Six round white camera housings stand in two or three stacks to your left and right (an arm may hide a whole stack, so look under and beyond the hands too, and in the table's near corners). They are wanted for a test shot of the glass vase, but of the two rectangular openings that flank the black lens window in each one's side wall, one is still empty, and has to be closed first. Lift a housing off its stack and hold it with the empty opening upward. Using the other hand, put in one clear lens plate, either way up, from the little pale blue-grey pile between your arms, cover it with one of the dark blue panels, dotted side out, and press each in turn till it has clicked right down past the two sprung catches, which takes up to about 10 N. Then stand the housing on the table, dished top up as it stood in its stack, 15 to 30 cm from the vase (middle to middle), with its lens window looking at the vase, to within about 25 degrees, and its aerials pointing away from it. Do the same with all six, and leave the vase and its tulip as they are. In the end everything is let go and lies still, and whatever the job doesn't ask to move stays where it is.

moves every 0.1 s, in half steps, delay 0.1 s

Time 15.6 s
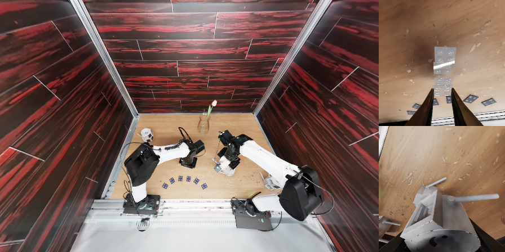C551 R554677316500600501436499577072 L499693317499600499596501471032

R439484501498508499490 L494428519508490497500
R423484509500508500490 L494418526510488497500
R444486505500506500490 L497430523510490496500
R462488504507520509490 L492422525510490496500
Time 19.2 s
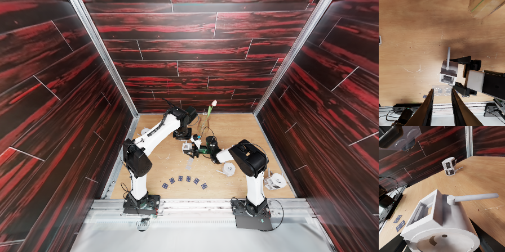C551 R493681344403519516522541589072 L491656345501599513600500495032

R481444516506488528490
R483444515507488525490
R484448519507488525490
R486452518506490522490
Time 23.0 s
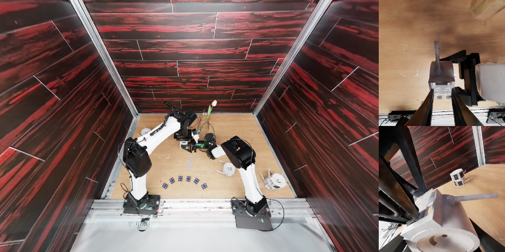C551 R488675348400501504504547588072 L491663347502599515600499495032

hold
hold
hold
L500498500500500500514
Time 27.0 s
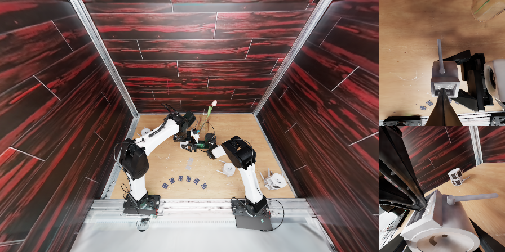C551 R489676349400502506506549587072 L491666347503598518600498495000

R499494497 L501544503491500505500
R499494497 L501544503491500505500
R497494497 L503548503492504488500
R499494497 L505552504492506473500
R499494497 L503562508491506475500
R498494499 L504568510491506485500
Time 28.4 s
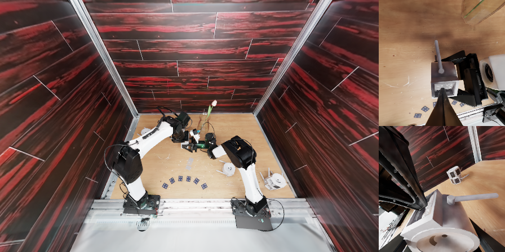C551 R489678350400504507508551586072 L492667348519596520598482493000

R493480495507496505490 L495586507487502510500
R493480495508496506490 L496584505474504511500
R493478495508496506490 L495584502463506511500
R493478495508496506490 L495584502454508512500
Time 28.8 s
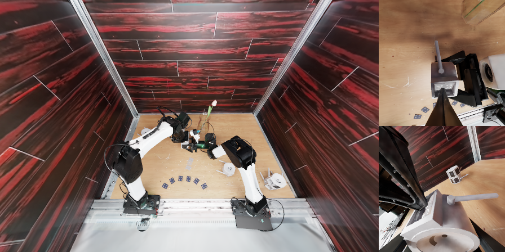C551 R489678350400505508509552585072 L492668349519597516598482493000

R494478493510496506490 L494584498450508512500
R493478491510494506490 L495584496459508511500
R493478491512494507490 L495584496470506509500
R493478491513494505490 L495584496479506509500
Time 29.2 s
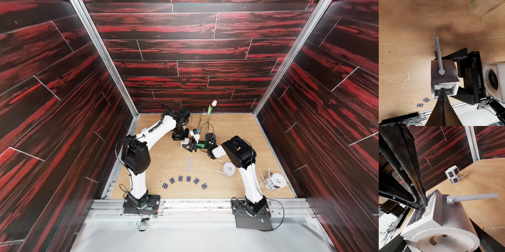C551 R489678350400505509510553585072 L491668349518598503598482494000

R495478491513494505490 L494584498481504510500
R497478492513494505490 L496584498483504510500
R498478495512496507490 L497584501484504508500
R497478497510496506490 L498584504484504508500
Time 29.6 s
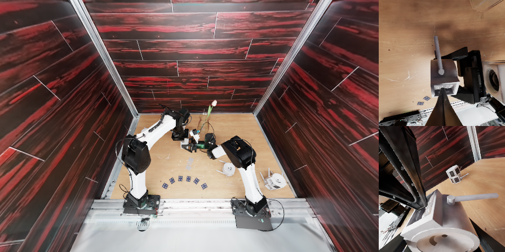C551 R489678349400505507508552585072 L491668348518598501598482494000

R496478498510498506490 L498584504485504509500
R498478499510498506490 L498584506485504509500
R497478501510498506490 L497584507485504509500
R497478501510500506490 L497584507487504510500
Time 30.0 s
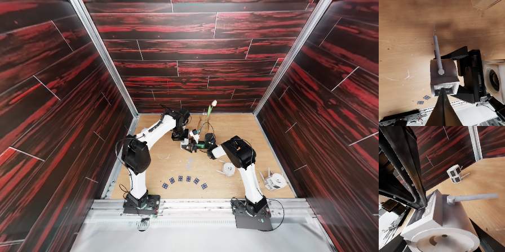C551 R489678349400505506507552585072 L491668348518598500598482494000

R497478501510500506490 L499584508487504510500
R499478502510500506490 L499584508487504510500
R499478502510500506490 L498584510487504510500
R499478502510500506490 L498566506487504510500
R499480502510500506490 L498550504487504510500
R498480504510500506490 L498534504488504508500
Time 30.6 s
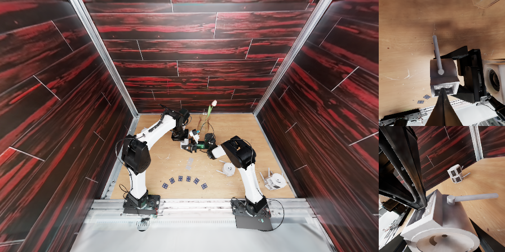C551 R488677348400504505506551586072 L491667347518598499598482494000

R502484505509502504490 L500524504490504509500
R504496506 L503510508502502516500
R507506505 L504498510514498523500
R508516506493506497490 L502486516525496528500
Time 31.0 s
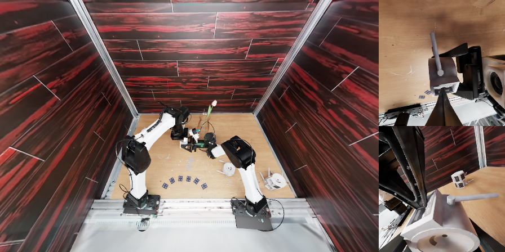C551 R487672348400498503502543590072 L490662346514599500599486493000

R508524507488506493490 L502470520534492529500
R508530507484506491490 L501484524527492520500
R508540507480506490490 L499500528519494512500
R508552507479506489490 L502518527511494505500
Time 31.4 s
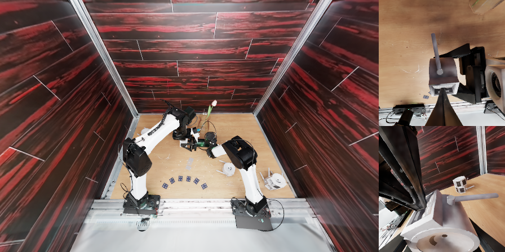C551 R487668348400496502501539592072 L491658345502599511600498493000

R506554507479506489490 L503526529508496501500
R506552507479506489490 L503530529508496501500
R507548505480504490490 L504526528508498501500
R505540504484504491490 L503520525506498500500
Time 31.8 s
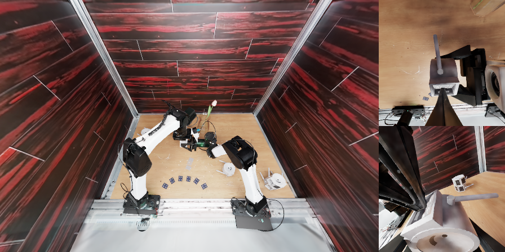C551 R488670348400498504503543590072 L491660346502599512600499494000

R505534504490502494490 L504514523506498500500
R505530504492502494490 L504512521506498500500
R504530502492502494490 L502512520
R502526501491502496490 L501512518
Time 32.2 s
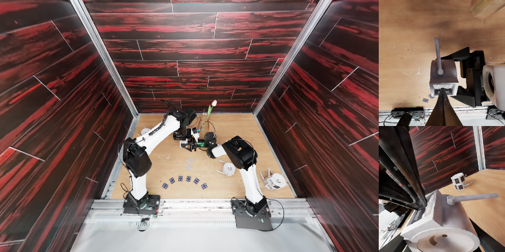C551 R488671348400499504503544590072 L491660347502599514600499494000

R502522501493502497490 L500514511
R501514503 L498514504
R501508503 L498512499
L501510498
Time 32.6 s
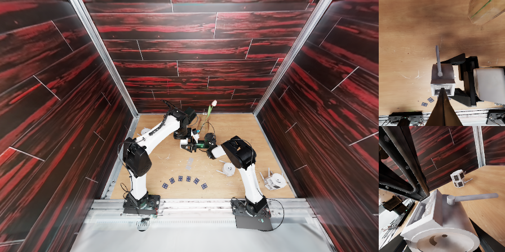C551 R488674348400501504504546588072 L491661349502599517600499495000

L499508497
L501504498
hold
hold
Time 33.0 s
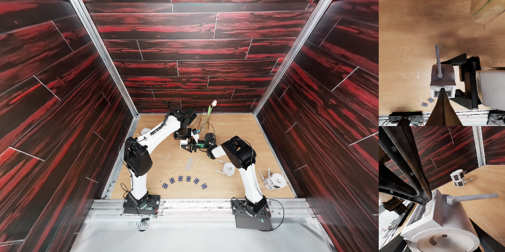C551 R488674348400501504504547588072 L491662349501599516600499495000

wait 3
L500500494
L502500490
L502500490
L501502492
L502500494
L504500495
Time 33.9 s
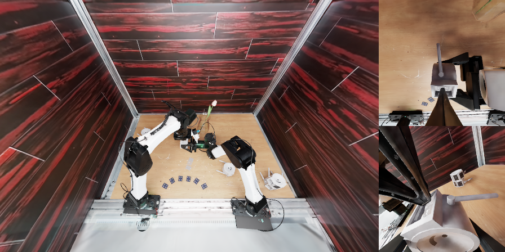C551 R488674348400501505504547588072 L491663348500599514600500495000

L505500498
L505502498
L507504499
L506504500
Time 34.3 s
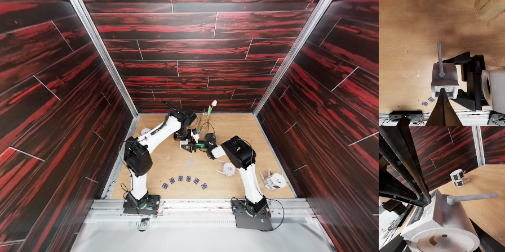C551 R488675348400501505505548588072 L491664348500599514600501495000

R500494500 L506508500
R500492500 L507512503
R500490500 L507518503
R498484499506498502490 L507520505
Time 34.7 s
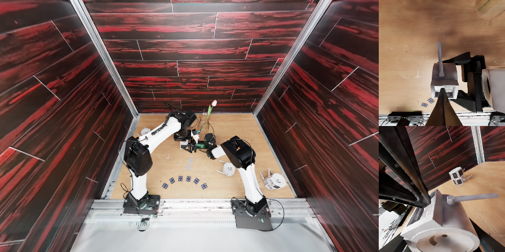C551 R488677348400503505506550586072 L491666348500599514600501495000

R498480499507498503490 L507528505501504481500
R498476499511498505490 L508536506501506466500
R498470499514498508490 L508538507500506468500
R497462501518498509490 L510538508500508478500
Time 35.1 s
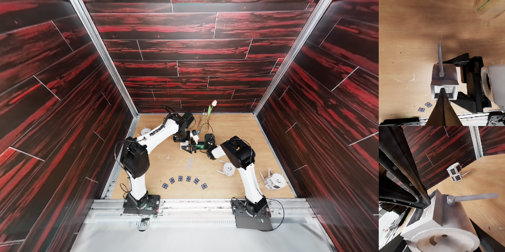C551 R488680348400505506508553584072 L490670349511598514599490496000

R497462501516498509490 L511536509502508490500
R496462498516496509490 L508536506500508496500
R495462496516496509490 L504542502498506499500
R492464494516496509490 L500548500495506502500
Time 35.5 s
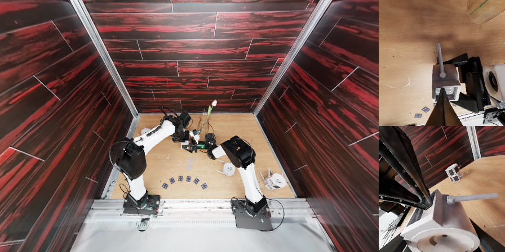C551 R489680350400505508509553584072 L491670350516597516599484495000

R492464493514494508490 L498552499495504502500
R492464493514494508490 L498558499494504504500
R492464493514494508490 L497562501494504504500
R492466493514494508490 L497562501493504506500
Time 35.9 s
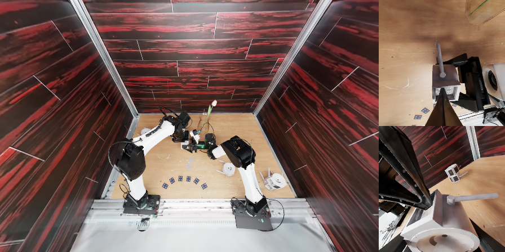C551 R489680350400506508510553584072 L491670350518597517598483494000

R492466493514494508490 L498562499493504506500
R494466493514494508490 L498560499482506508500
R494466493514496508490 L498560499471508508500
R494466493514496508490 L499560497461510510500
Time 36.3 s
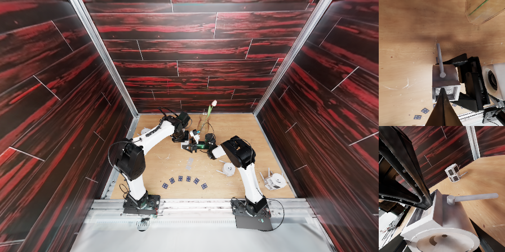C551 R489680350400506508510553584072 L491670350518598513598483495000

R493466495514496508490 L498560495458510509500
R493466495514496508490 L498560495468510509500
R493466495514496508490 L498560495478508506500
R494466493514496508490 L498560495486508507500
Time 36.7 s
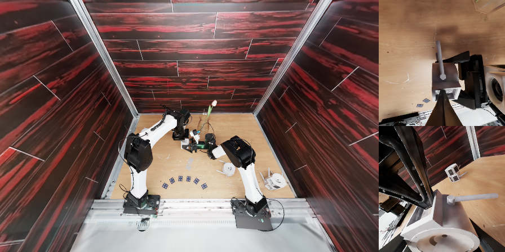C551 R489680350400506508509553584072 L491670350517598499598483495000

R495466496514496508490 L499560497489508506500
R496466498514496508490 L500560500491508507500
R499466502514498508490 L503560503493506506500
R498466504514500508490 L502560505504504506500
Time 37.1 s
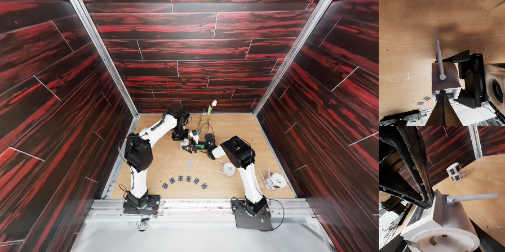C551 R489680348400506506508553584072 L491670349517598497598483495000

R498468504514500508490 L503560508516502504500
R498466504514500508490 L503558508526500504500
R500464506516502509490 L501556513534498507500
R501464509516502509490 L504556517524498510500
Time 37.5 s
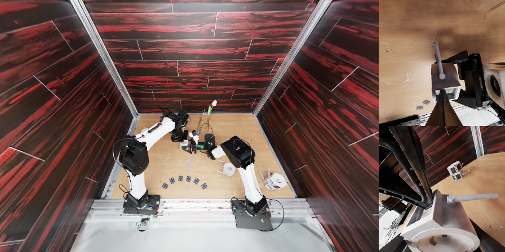C551 R488680348400506504507554584072 L490671348520598508598481494000

R501466509514502508490 L503556519513500510500
R501468509511502509490 L503558519504500510500
R500470506511502509490 L501560513503500510500
R497472503511502509490 L500562511500500511500
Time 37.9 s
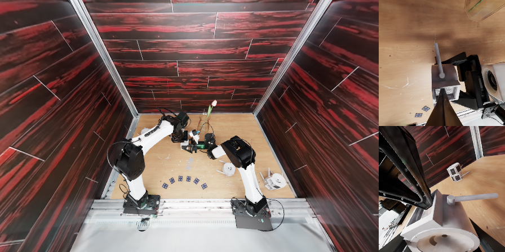C551 R489680349400506505508552585072 L491670349520597514598480493000

R497472501511500509490 L499562508499500513500
R497472501511500509490 L499562508497500512500
R496472498511500509490 L499562508497500512500
R498472499512500507490 L499562508497500512500
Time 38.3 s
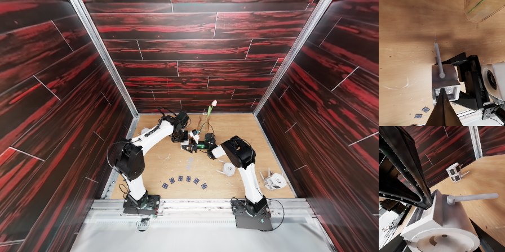C551 R489680349400506506508553584072 L491670350520597515598480493000

R498472499512500507490 L498546504497500512500
R496472498514500508490 L497530501497500512500
R496474498514500508490 L499516497497500512500
R498480499512500507490 L498506495495500511500
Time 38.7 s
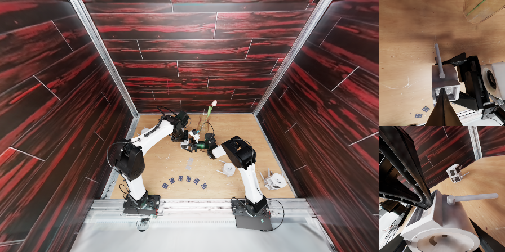C551 R489677349400505506508552585072 L491668350520597516598481493000

R499490497510500506490 L498490488495500517500
R500502496507498505490 L501474483494498526500
R502518494 L499462480493498532500
R504540495493500495490 L502458479493496534500
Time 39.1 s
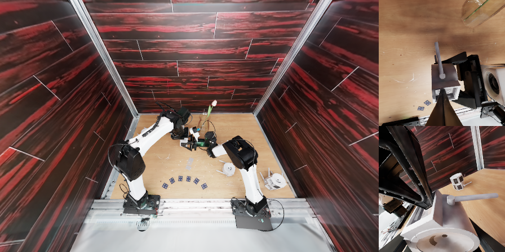C551 R488668350400497505503541591072 L491658349512598517599489494000

R506560496483502489490 L502462475494508526500
R506574500476504486490 L501460470497518518500
R508584506471506482490 L505472461497534512500
R512590513467510480490 L513480453501546509500
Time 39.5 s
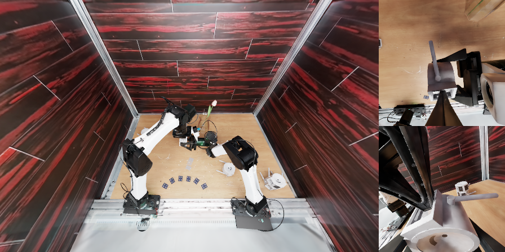C551 R486663346400492500497533594072 L491653345503599514599499490000

R515592521465512479490 L520494446501556507540
R514590519465512479490 L521500439502558505540
R510582519466510482490 L522500440503560499533
R507562520471510486490 L535504436502564496510
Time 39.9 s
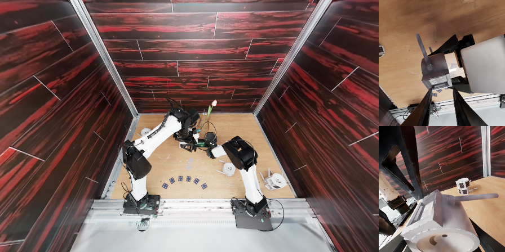C551 R487668346400495501499538592072 L493656337499599511594505466044

R507546514477506488490 L531506446502562494505
R505532509484504491490 L530506452505562493500
R503520503490502494490 L532506453505562493500
R501510498494500498490 L532506453506562492500
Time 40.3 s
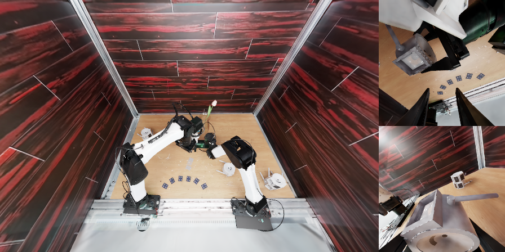C551 R488674348400500505505546589072 L496661328499600508580505441048

R500506496 L534508453504562491500
L532510453503560493500
L534510453503560493500
R499496497 L532512453503562493500
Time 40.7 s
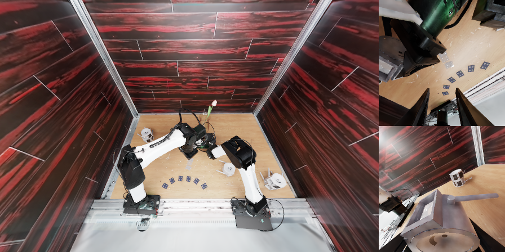C551 R488675348400501505505548588072 L499666321499600507561506421048

R499496497 L532512453501562492500
R499496497 L532512453502562490500
R499496497 L532514453502562490500
R499496497 L532516453502562490500
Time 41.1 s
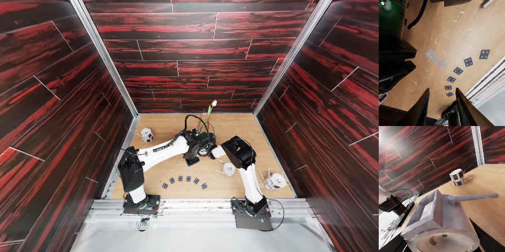C551 R488675348400501505505547588072 L502672314499600505536505407048

R498496499 L533516455502560490500
L533516455502560490500
L533518455499560491500
L532520453499562493500
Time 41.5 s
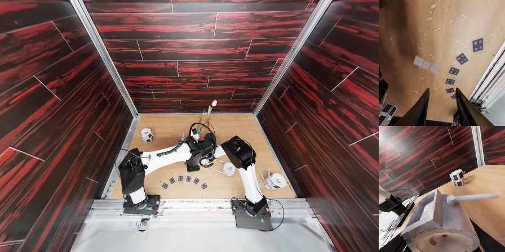C551 R488674348400501505505547588072 L505677307499600504509504401048

L532524455499562493500
L530532454498562495500
L527538455495562496500
L529542456494562498500
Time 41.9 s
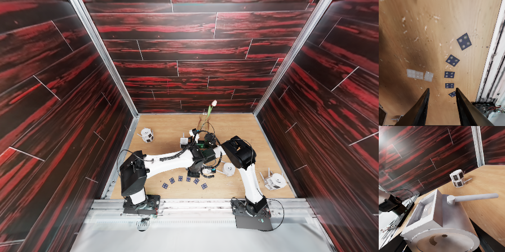C551 R488674348400501505505547588072 L508682301500600504481503402048

L528546458494562498500
L526548457494560498500
L522534468495546496500
L520530473495542496500
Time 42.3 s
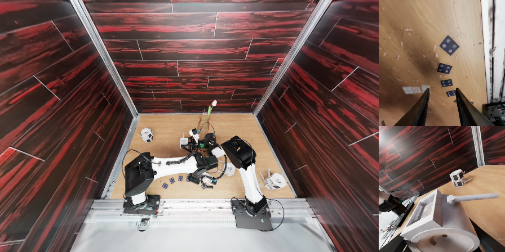C551 R488674348400501505505547588072 L510689295498600502456501410048

L517528479495538496500
L514532477494538498500
L511528479494532498500
L510524480494524498500
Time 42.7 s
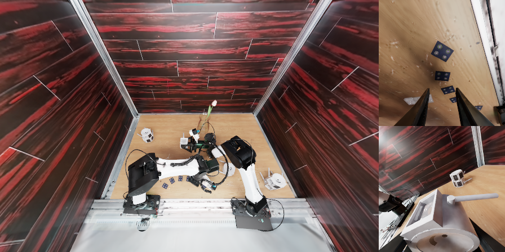C551 R488674348400501505505547588072 L511694294497600502444500417048

L509518484495518496500
L509520484495514496500
L507522483495512496500
L507522483495510496500
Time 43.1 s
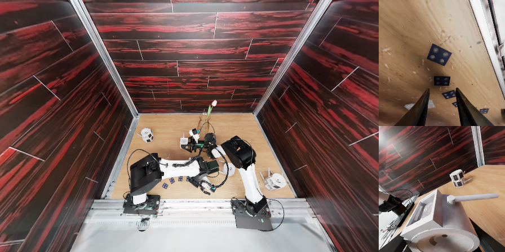C551 R488674348400501505505547588072 L511696294498600502440500420048

L506518485495510496500
L508510486495508496500
L508506486494508498500
L506504485494506498500
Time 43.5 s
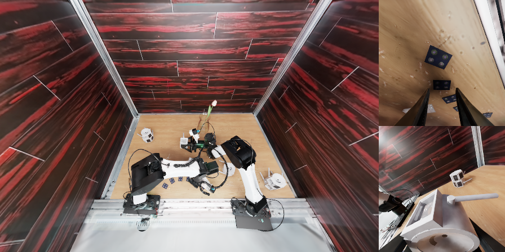C551 R488674348400501505505547588072 L512698294498600502439501421048

L506504485494506498500
L506500485495506496500
L505500487497506497500
L502500490
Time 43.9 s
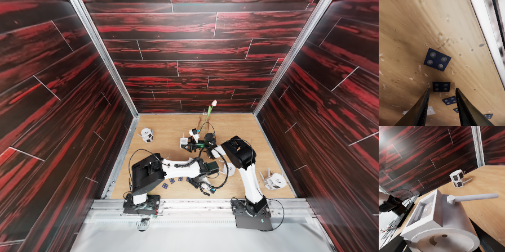C551 R488674348400500505505547588072 L512699293499600501438500422048

L500500494
hold
hold
L502496501
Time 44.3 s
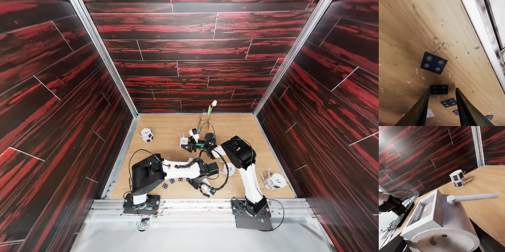C551 R488674348400500505505547588072 L512699292499600500437500423048

L502496501
L502496501
L502496501
L502496501
L502496501
L501496503
L501496503
L501496503
L501496503
L501496503
L501496503
L501496503
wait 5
L499502508
L496504516
L495506517
L494506519
L497506514
L499506508
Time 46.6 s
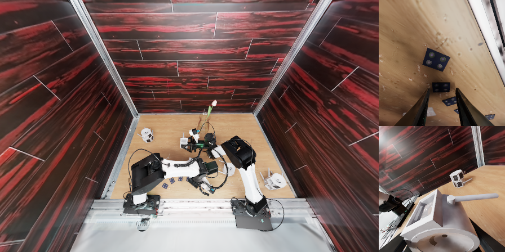C551 R488674348400500505505547588072 L512699294499600500437500422048

L500512506
L500518506
L500520506
L497522503
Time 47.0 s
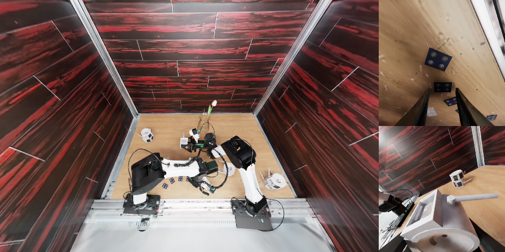C551 R488674348400500505505547588072 L513699294501600501436501423048

L493526501
L491524501
L489524500498500506500
L489522500498500506500
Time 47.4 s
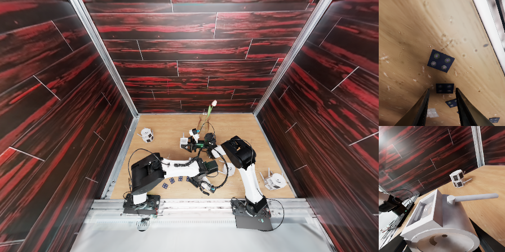C551 R488674348400501505505547588072 L513699295502600501436502423048

L487522499497500507500
L487524499497500507500
L487522499497500507500
L490518498
L496508500
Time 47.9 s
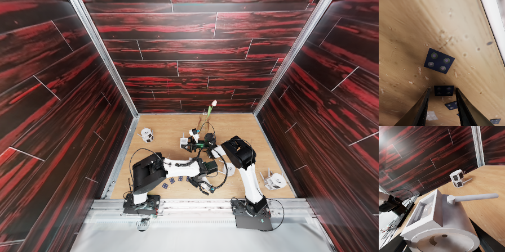C551 R488674348400501505505547588072 L512701295500600500436500423048

L496508498
L496508498
L496508500499500502476
L496508498499500502476
L497508501499498502487
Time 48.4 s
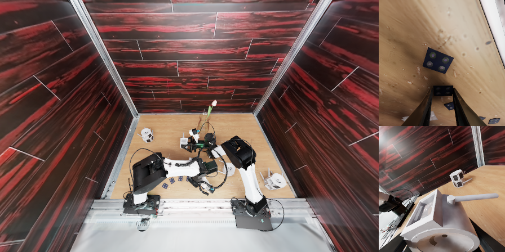C551 R488674348400501505505547588072 L512701295500600500436500423032

L497506501499498502493
L497506501499500502493
L497506501499500502493
L497506501
L497506501
L497506501
L497506501
L497506501
L497506501
L497506501
L497506501
L497482503502490501490
L495458502502482501490
L486442507503468499490
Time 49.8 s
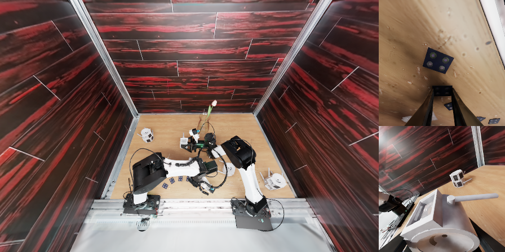C551 R488674348400501505505547588072 L512701295499600500438499422032

L479426513502454496490
L480414522504446491490
L479408524506442490490
L477414525506442490490
